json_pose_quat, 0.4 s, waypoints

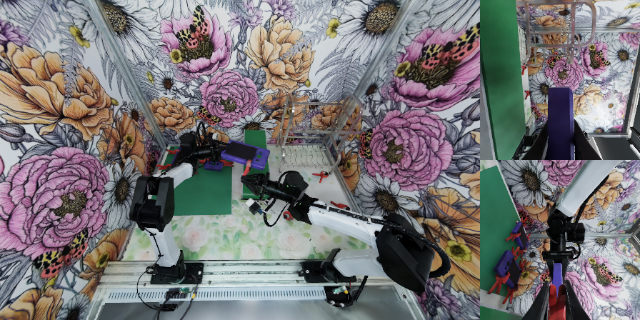R 275 35 277, 37 93 0, 0 -1 100, 18. L 453 99 275, 22 -97 -1, 0 -1 100, 22. Camera -65 58 796, 65 -1 -76, -1 -100 0
{"right": {"position": [0.275, 0.035, 0.277], "rotation": [0.133, 0.136, 0.693, 0.696], "gripper": 0.018}, "left": {"position": [0.453, 0.099, 0.275], "rotation": [0.700, 0.705, 0.078, 0.082], "gripper": 0.022}}

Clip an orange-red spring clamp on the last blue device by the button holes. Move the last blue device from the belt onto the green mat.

{"right": {"position": [0.282, 0.014, 0.277], "rotation": [0.100, 0.107, 0.699, 0.700], "gripper": 0.000}, "left": {"gripper": 0.000}}
